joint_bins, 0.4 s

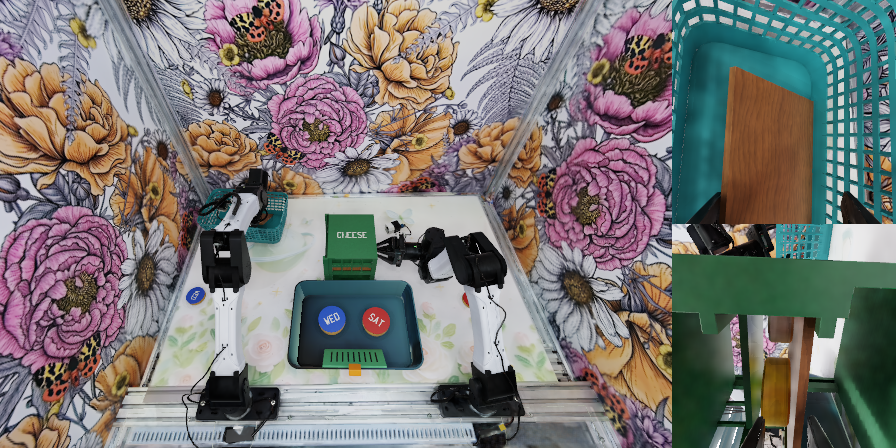R joints 9 139 63 79 -77 92, 418 -72 90, 7 100 0, 4 0 -100, 25. L joints 0 141 124 -45 -28 -86, 581 376 93, 42 47 -78, 90 -7 44, 70. Camera -133 47 886, 64 1 -77, -1 -100 -2

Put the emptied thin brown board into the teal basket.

128 129 128 130 129 129 68 127 101 115 115 131 129 190
